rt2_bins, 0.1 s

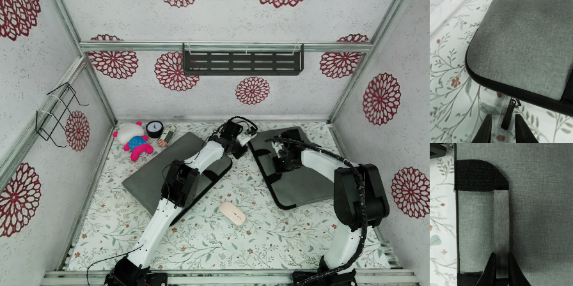R 426 -224 57, 38 10 -92, 24 -97 0, 13. L 556 -90 25, 46 -54 -71, -83 -54 -14, 25. Camera -118 56 873, 64 -1 -77, -1 -100 0

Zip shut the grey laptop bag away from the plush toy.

0 128 128 128 128 128 128 255 128 129 128 128 128 128 255
